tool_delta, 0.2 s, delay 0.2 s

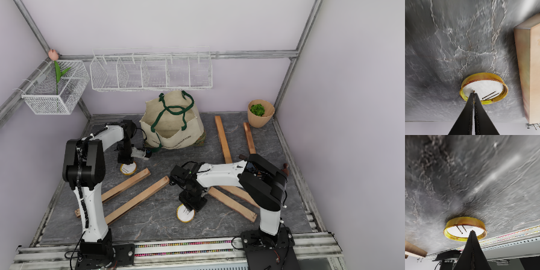R -37 823 269, -14 97 -21, 77 -3 -64, 0. L -359 826 497, -16 99 -4, 14 -2 -99, 0. Camera 855, 1 77 64, 100 -2 0

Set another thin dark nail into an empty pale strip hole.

R497499493502500500499 L499502494499500500499
